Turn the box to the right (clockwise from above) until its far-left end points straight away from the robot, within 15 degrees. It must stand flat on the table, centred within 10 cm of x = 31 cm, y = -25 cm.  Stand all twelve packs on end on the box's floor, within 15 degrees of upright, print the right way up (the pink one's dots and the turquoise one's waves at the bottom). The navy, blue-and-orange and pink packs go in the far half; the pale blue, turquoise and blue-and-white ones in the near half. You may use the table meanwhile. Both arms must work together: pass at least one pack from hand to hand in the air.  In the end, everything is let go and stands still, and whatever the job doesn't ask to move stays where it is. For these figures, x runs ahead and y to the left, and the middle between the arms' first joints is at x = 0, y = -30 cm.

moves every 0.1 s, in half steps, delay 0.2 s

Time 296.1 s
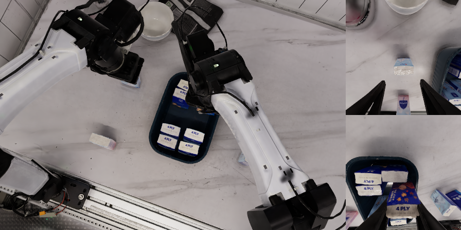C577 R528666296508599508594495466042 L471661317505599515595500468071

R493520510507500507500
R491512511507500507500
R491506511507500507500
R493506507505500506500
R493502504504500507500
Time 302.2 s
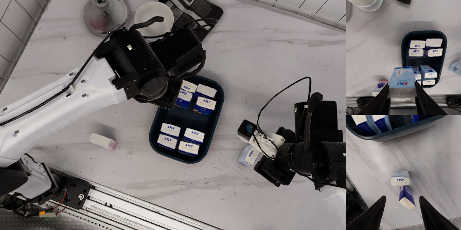C577 R560659261486599509557501582065 L498645295507598516594498466041

R494508500 L526514463
R496508498 L528512463
R496508498 L522510471
R497508497 L519508480
R497508497 L513504485
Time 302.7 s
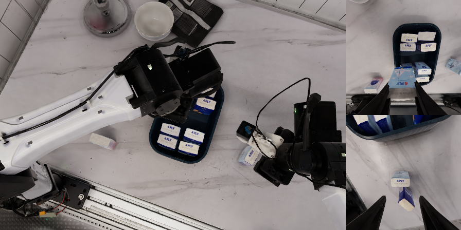C577 R560659262485598510555500583065 L502647289505599515594500467041

R500508497 L510508488
R500504497 L507512490
L506518492
L503522492
L505514493
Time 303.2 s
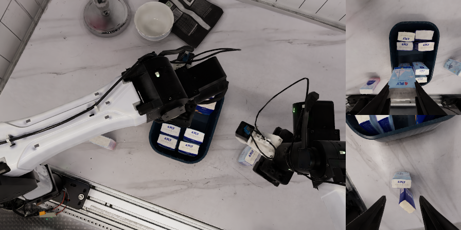C577 R559660262484598508554502584065 L504649288505599515595500468042

L505508493
L505502493
L503502492
L500502492
L500502492
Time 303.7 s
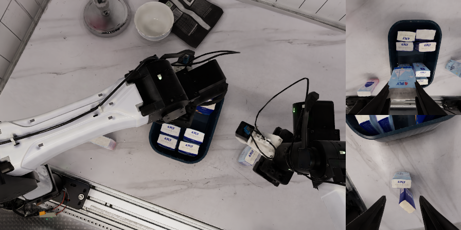C577 R559660262484598508554502584065 L504651288505599515595500468042

L500502492
L499500496
hold
hold
hold
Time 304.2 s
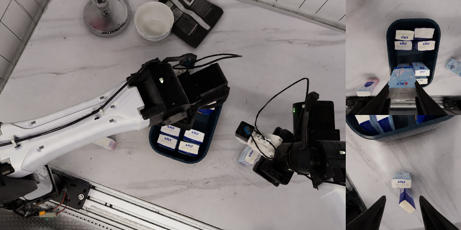C577 R559660261484598508554502584065 L505651287505599516594501467042

L498510507499502501500
L498520513497506500500
L498548513
L501570510
L505556509
L512548510502502493500
L518542513502500490500
L515546511500500492500
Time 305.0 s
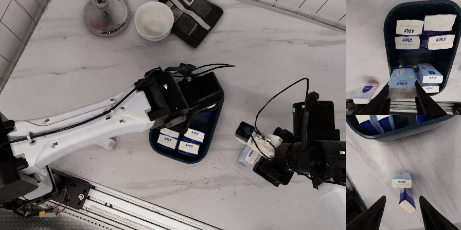C577 R559660261484598508554502584065 L503662287501599514594504465042

L512530510502500493500
L514526509502500493500
L512522508502500493500
L510524507
L508520506
